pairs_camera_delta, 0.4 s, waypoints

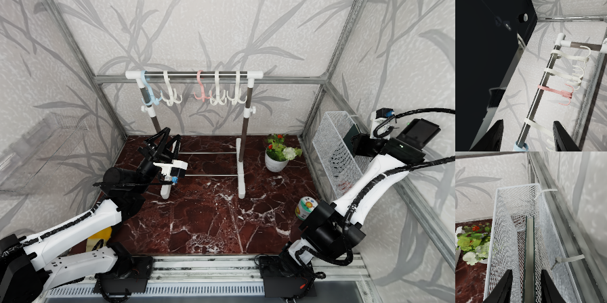R 455 -40 646, 9 -32 94, 99 13 -5, 29. L -170 -49 565, 56 -83 3, 37 28 89, 49. Camera 843, 1 -67 -74

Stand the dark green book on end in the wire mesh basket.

R: position x=-3 y=+1 z=-38 rotation rx=+0.1 ry=+0.2 rz=+0.0 grip=+1 | L: position x=+0 y=+0 z=+0 rotation rx=+0.2 ry=+0.0 rz=+0.1 grip=+1
